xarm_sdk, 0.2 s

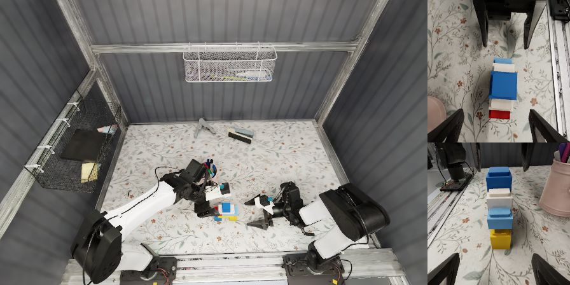R 177 -81 55, 1 96 -27, 100 -2 -4, 82. L 192 52 123, -1 -61 -79, -100 -3 4, 74. Camera -128 60 889, 63 -1 -77, -3 -100 -1
right.set_servo_cartesian([176.8, -81.3, 54.6, -170.9, -74.1, 80.1])
right.set_gripper_position(755)
left.set_servo_cartesian([191.7, 52.1, 122.6, 177.2, -37.5, -86.5])
left.set_gripper_position(678)

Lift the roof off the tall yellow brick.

right.set_servo_cartesian([180.5, -79.1, 56.4, -176.5, -74.3, 84.9])
right.set_gripper_position(758)
left.set_servo_cartesian([187.6, 76.6, 128.5, 177.5, -52.9, -89.8])
left.set_gripper_position(709)
